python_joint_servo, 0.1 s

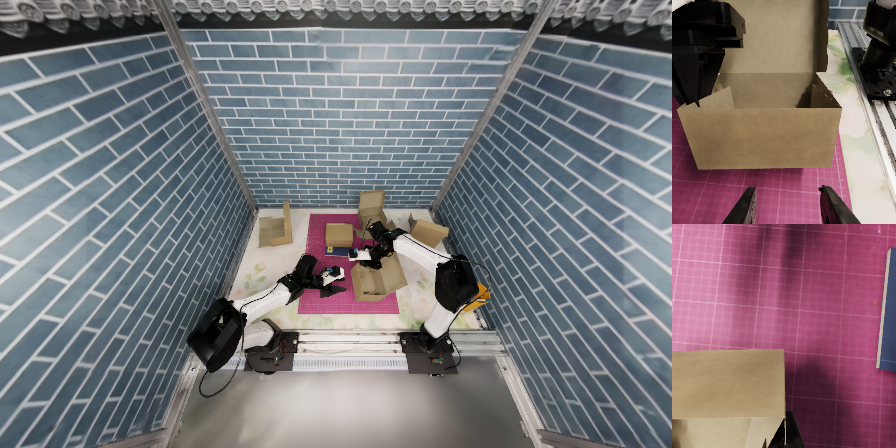R joints 29 102 76 -53 -27 -65, 287 -63 104, -6 49 -87, 99 11 0, 2. L joints -36 70 27 9 45 25, 186 30 131, 7 -92 -40, -100 -8 2, 41. Camera -123 62 884, 64 -1 -76, 0 -100 1
right.servo_j([0.499, 1.776, 1.332, -0.923, -0.471, -1.135])
right.gripper.move(0.002)
left.servo_j([-0.626, 1.228, 0.474, 0.155, 0.784, 0.430])
left.gripper.move(0.041)

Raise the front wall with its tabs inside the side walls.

right.servo_j([0.510, 1.847, 1.497, -1.096, -0.378, -1.080])
right.gripper.move(0.000)
left.servo_j([-0.498, 1.125, 0.436, -0.054, 0.898, 0.581])
left.gripper.move(0.040)
